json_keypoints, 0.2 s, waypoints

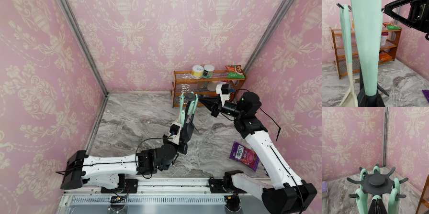R 296 -123 407, 44 90 -1, 90 -44 -1, 3. L 188 -26 314, 87 -49 -7, -48 -87 10, 11. Camera -125 67 877, 63 0 -78, 0 -100 -1
{"right": {"points": [243.0, -230.8, 408.0, 286.3, -118.2, 407.4, 306.6, -128.3, 407.1]}, "left": {"points": [84.1, 32.3, 321.9, 181.1, -39.8, 315.5, 195.9, -13.0, 312.4]}}

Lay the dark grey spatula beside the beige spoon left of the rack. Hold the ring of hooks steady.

{"right": {"points": [243.0, -230.8, 408.0, 287.4, -118.8, 407.4, 305.4, -127.7, 407.1]}, "left": {"points": [75.3, 42.0, 319.6, 175.9, -23.6, 310.8, 185.2, -6.0, 309.0]}}
